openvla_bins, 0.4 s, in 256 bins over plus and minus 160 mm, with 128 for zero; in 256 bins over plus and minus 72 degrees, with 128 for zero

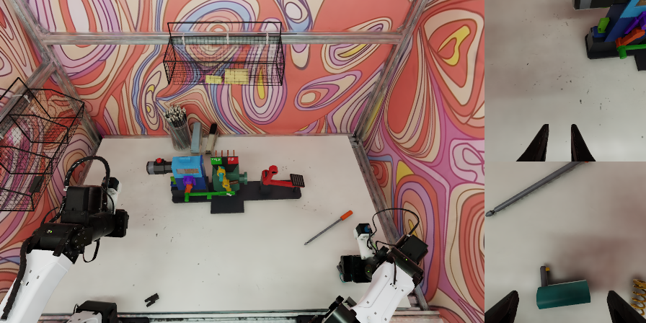R 334 302 807, -6 25 97, 100 -2 7, 87. L -342 159 781, 4 4 100, 100 5 -4, 22. Camera 880, 0 -64 -77

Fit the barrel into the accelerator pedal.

128 129 129 127 128 129 242 128 128 128 128 128 128 61
